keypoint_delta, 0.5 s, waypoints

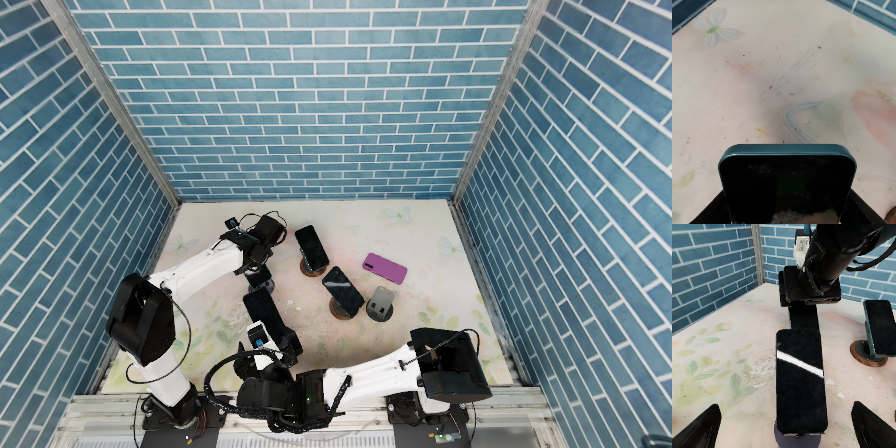R -177 695 243, -47 27 84, 87 -2 50, 93. L -279 750 511, -42 75 51, 78 1 62, 71. Camera 884, 0 76 65, 100 1 0

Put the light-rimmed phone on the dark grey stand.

R500500500496500498504500502 L506516495496504489511503503
